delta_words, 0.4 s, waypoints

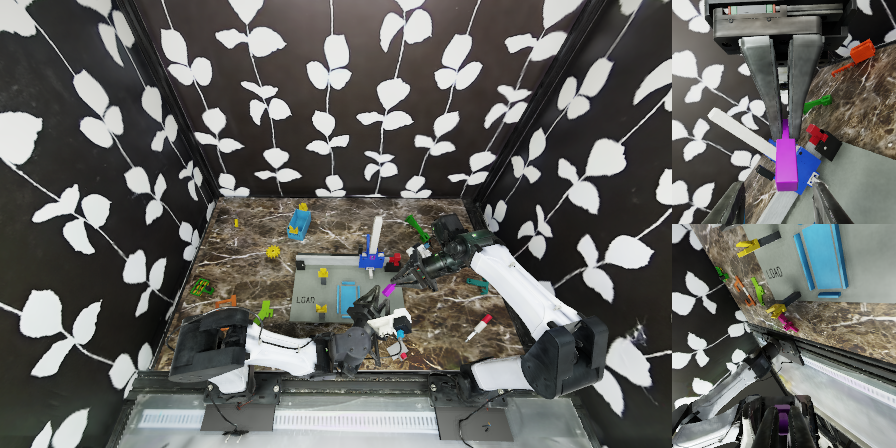R 168 658 341, -79 60 -8, 58 71 -40, 5. L 124 668 301, 52 7 85, 56 72 -40, 43. Camera 883, 1 77 63, 100 -1 0

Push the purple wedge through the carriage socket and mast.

R close 5 L right 16 up 3 away 11 cw 1 tipright 1 open 1
